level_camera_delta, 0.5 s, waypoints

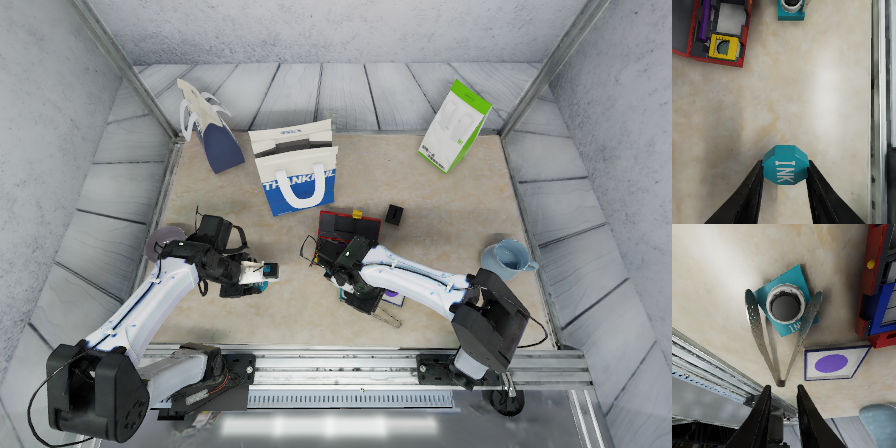R 89 784 154, 21 97 -14, 49 2 87, 26. L -202 771 198, 43 90 0, 0 1 -100, 40. Camera 850, 0 90 43, 100 0 0

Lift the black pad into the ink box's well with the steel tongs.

R498496502501500501499 L500500500500500500460
